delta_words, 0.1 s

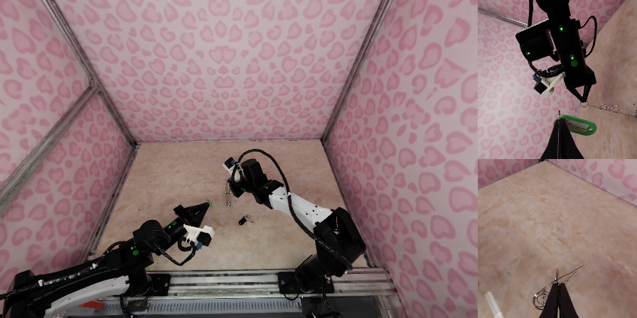R -45 713 469, -62 58 53, 67 3 74, 2. L -120 621 308, 71 1 70, 20 95 -22, 1. Camera 885, -1 77 64, 100 1 0

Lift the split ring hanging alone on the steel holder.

R right 20 up 54 near 6 tipaway 10 tipleft 10 close 2 L right 0 close 1
